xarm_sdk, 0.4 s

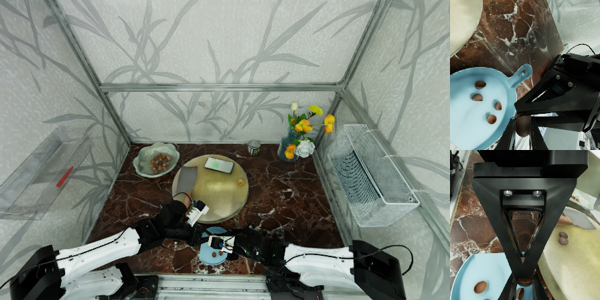R 131 -23 122, 42 80 -42, 88 -25 39, 18. L 133 2 134, 0 -82 -57, -50 -50 71, 15. Camera -112 -62 888, 67 -1 -75, -3 -100 -2
right.set_servo_cartesian([131.0, -23.3, 121.8, 137.1, -54.6, 111.2])
right.set_gripper_position(162)
left.set_servo_cartesian([132.5, 2.0, 134.1, 128.9, -24.0, -18.2])
left.set_gripper_position(133)

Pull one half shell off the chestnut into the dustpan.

right.set_servo_cartesian([133.4, -37.7, 100.9, 141.4, -50.7, 105.6])
right.set_gripper_position(47)
left.set_servo_cartesian([134.0, 26.4, 136.0, 131.2, -22.3, -17.3])
left.set_gripper_position(0)
